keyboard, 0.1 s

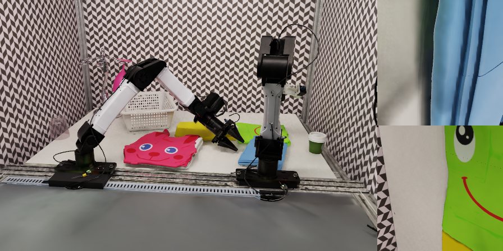R 344 360 1285, 8 72 69, -8 69 -72, 27. L 192 504 1159, 76 54 -35, 51 -84 -20, 39. Camera 541, 0 34 94, 100 0 0

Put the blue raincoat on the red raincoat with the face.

L> d4 f3 s1 k1 e1 l2
